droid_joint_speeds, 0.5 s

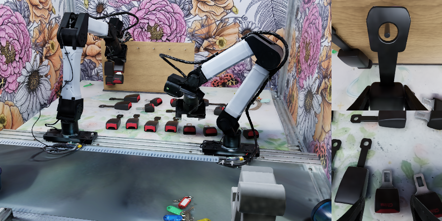R joints 77 62 28 -39 34 65, 139 -143 66, 61 8 -79, 12 -99 -1, 67. L joints -8 103 86 -29 -7 -7, 496 248 199, 70 1 -71, 2 -100 0, 47. Camera -1079 -254 595, 91 16 -38, 17 -99 0

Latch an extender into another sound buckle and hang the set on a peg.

[0.00, 0.00, 0.00, 0.00, 0.01, 0.00, 0.26, 0.00, 0.00, 0.00, 0.01, 0.00, 0.00, 0.98]
